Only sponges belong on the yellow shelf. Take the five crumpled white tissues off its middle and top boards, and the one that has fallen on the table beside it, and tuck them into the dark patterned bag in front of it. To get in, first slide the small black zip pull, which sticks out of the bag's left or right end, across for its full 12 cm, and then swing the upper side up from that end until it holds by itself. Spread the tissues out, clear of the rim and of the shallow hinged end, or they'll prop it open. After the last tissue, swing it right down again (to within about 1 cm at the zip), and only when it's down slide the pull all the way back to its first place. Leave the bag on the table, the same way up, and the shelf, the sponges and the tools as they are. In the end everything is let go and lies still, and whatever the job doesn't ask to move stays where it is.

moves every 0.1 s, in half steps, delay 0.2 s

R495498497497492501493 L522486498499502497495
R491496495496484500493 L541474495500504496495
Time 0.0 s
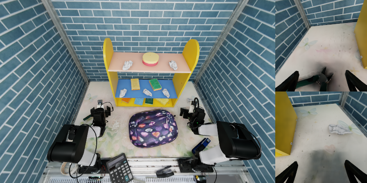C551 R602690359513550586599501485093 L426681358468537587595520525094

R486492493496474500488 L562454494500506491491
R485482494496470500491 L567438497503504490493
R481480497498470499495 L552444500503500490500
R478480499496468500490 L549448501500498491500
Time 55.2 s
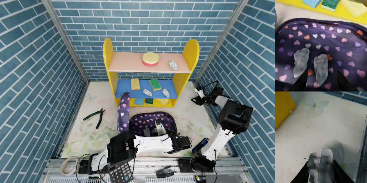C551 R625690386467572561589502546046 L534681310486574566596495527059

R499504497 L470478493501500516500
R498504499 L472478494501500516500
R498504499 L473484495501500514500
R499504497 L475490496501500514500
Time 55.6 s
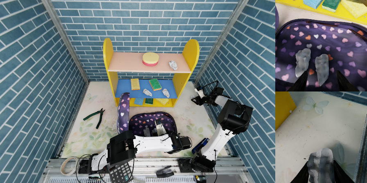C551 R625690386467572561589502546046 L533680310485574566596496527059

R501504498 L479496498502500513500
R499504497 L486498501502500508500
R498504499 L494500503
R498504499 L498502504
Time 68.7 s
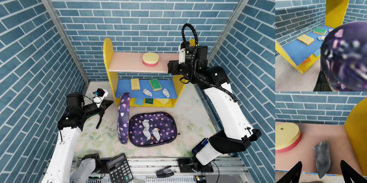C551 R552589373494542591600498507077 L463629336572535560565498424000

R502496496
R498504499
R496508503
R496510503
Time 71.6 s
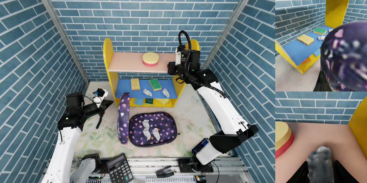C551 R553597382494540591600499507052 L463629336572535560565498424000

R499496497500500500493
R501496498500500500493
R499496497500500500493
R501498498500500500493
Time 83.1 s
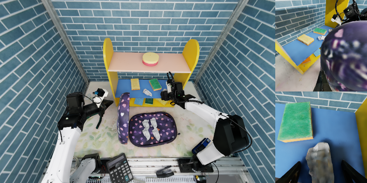C551 R556663380487566574598500518079 L463629336572535560565498424000

R497500505504500502493
R499500506504500502493
R499500506504500502493
R498500504504500502493
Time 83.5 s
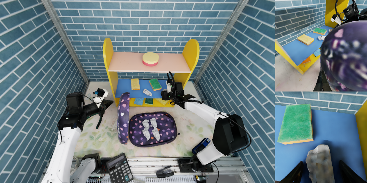C551 R555663380487565575598500518069 L463629336572535560565498424000

R499502502502500501493
R500504500500500500493
R499508497498500499493
R500508496498500499493
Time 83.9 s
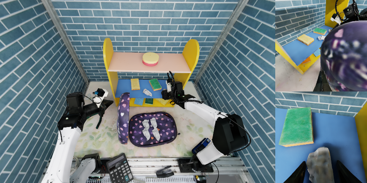C551 R555662381486563576598500518058 L463629336572535560565498424000

R500508496498500499493
R502506496498500499493
R501502498498500499493
R501500498500500500493
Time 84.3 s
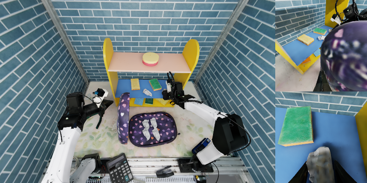C551 R555663381486564576598500518048 L463629336572535560565498424000

R501500498500500500493
R501500498500500500495
R500500500500500500495
R501480494500500500506
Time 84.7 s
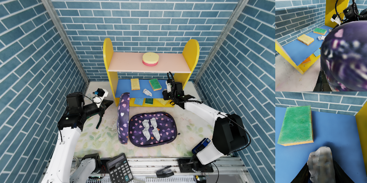C551 R555663381486564576598500518045 L463629336572535560565498424000

R502462488
R502444483
R504426480
R502430483
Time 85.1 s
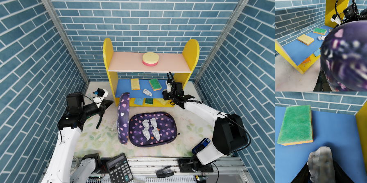C551 R555663380487565575598500518045 L463629336572535560565498424000

R499440488
R500458491
R499468493
R500466496
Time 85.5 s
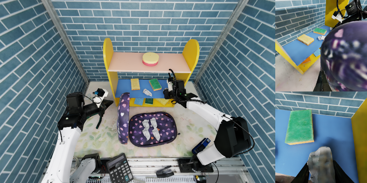C551 R556658379487565574598500518045 L463629336572535560565498424000

R499464497
R501464498
R500470500
R500484500
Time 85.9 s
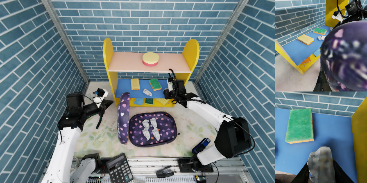C551 R556656378486565575598500518045 L463629336572535560565498424000

hold
R502506501
R502506501
R502504501
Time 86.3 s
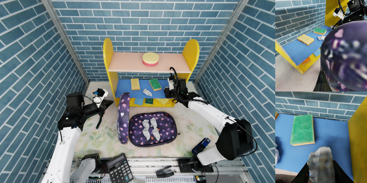C551 R556653378486564576598500518045 L463629336572535560565498424000

R502504501
R499504502
R499504502
R499504502
R500504500
R500504500
R499504502
R500504500
hold
R500504500
R500504500
R500504500
R494510477
R489516453
R483522425500502500500
R478512414
R480502417509504505500
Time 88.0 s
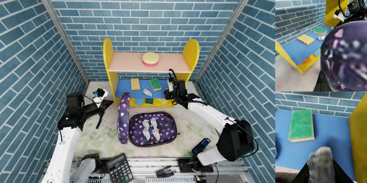C551 R555658373488567574598499518045 L463629336572535560565498424000

R484506424509508505500
R486516425509508505500
R486522425507510504500
R489530426507510504500
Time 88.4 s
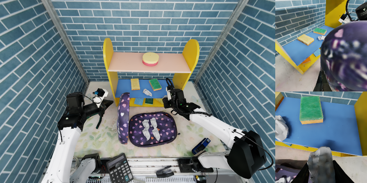C551 R551660359487565575598499518045 L463629336572535560565498424000

R491532432507510504500
R493538433507512504500
R495548441505512503500
R497554446505512503500
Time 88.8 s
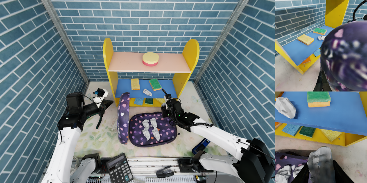C551 R548667346488565575598498517045 L463629336572535560565498424000

R500560453505514503500
R502564462506512506500
R502568471506512506500
R504558484506512506500
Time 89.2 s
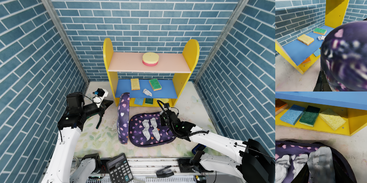C551 R546678336490566575599497515045 L463629336572535560565498424000

R502558492504510505500
R500552496506508506500
R502550496507508504500
R502546496505506503500
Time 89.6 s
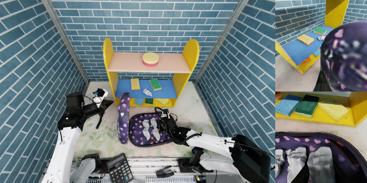C551 R547688334493565575599498512045 L463629336572535560565498424000

R502536501505504503500
R502530501505504503500
R503518499505504503514
R505510496504504502513
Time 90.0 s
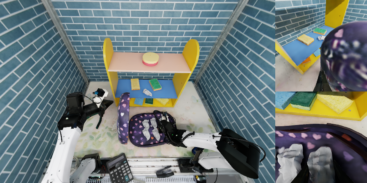C551 R546695333493565576599498511045 L463629336572535560565498424000

R507494490503502499508
R512484486
R510460485
R509442487500498496500
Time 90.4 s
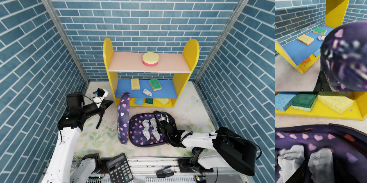C551 R545694333492563577599500511057 L463629336572535560565498424000

R500424504500490496511
R491416518501482494511
R474420545500468491516
R463426566501458489510
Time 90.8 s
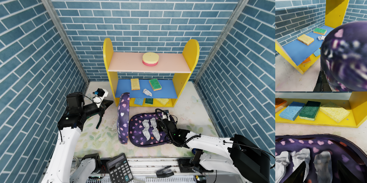C551 R543679336486559579599503515070 L463629336572535560565498424000

R453430579503448490507
R441436582502440492500
R438444578503436495500
R436446575504436497500
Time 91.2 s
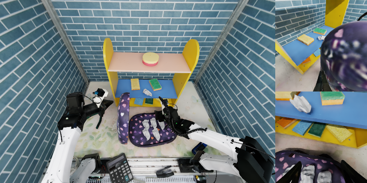C551 R539667349476557579596501529079 L463629336572535560565498424000

R439452563504440497500
R443456556503444499500
R450462544503450499500
R457470538502456501500
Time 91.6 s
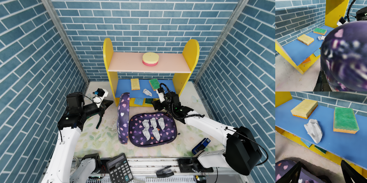C551 R532657364457554572586500551079 L463629336572535560565498424000

R464478529500462500500
R469484524499468502500
R475488516497474501500
R479492509497478501500
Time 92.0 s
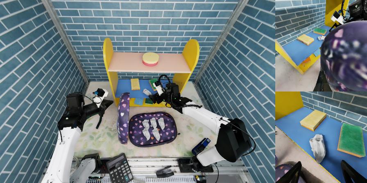C551 R527652372446552566577500564079 L463629336572535560565498424000

R486498501497482501500
R491504495497488501500
R494506494496490500500
R496506495496492500500
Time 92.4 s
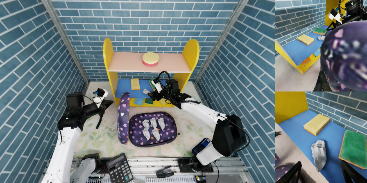C551 R525650374441551562573500568079 L463629336572535560565498424000

R497506496496494500500
R496504498498494499500
R498504499
hold
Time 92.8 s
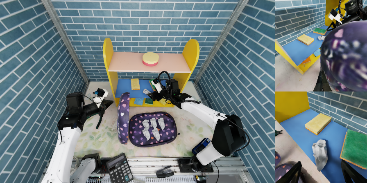C551 R525651373440552561572501570079 L463629336572535560565498424000

hold
hold
hold
hold
